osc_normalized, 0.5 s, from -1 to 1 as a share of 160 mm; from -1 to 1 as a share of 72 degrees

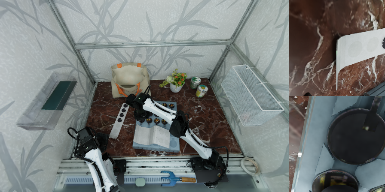R 287 96 76, -1 -1 -100, 19 -98 1, 34. L 146 327 90, 48 -13 -87, 84 -23 50, 47. Camera -106 65 881, 60 1 -80, -2 -100 -3

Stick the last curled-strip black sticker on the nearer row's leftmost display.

[-0.003, 0.020, 0.002, 0.000, 0.000, 0.000, 0.36, 0.000, 0.000, 0.000, 0.000, 0.000, 0.000, -0.04]
